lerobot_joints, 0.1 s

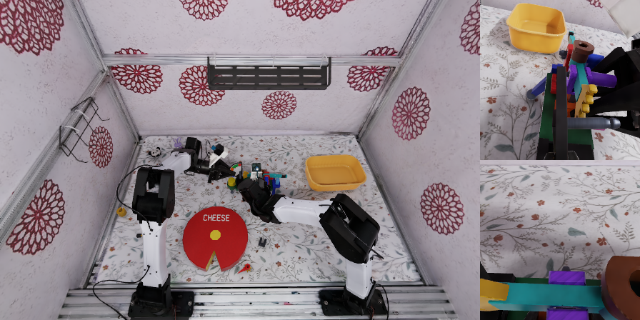R joints 48 113 68 3 39 30, 402 -5 97, 87 2 -50, 2 -100 0, 32. L joints -7 129 96 -39 74 60, 433 86 126, -5 -96 -26, -98 -1 19, 4. Camera -129 61 885, 64 -1 -77, -1 -100 0
{"right_j1.pos": 48.3, "right_j2.pos": 112.7, "right_j3.pos": 67.8, "right_j4.pos": 3.2, "right_j5.pos": 39.3, "right_j6.pos": 30.2, "right_grip.pos": 36, "left_j1.pos": -7.4, "left_j2.pos": 129.1, "left_j3.pos": 95.6, "left_j4.pos": -39.2, "left_j5.pos": 73.9, "left_j6.pos": 59.8, "left_grip.pos": 5}

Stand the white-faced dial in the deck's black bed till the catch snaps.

{"right_j1.pos": 50.0, "right_j2.pos": 112.5, "right_j3.pos": 66.5, "right_j4.pos": 0.6, "right_j5.pos": 36.2, "right_j6.pos": 29.1, "right_grip.pos": 23, "left_j1.pos": -6.6, "left_j2.pos": 128.1, "left_j3.pos": 92.2, "left_j4.pos": -30.5, "left_j5.pos": 66.0, "left_j6.pos": 63.4, "left_grip.pos": 0}
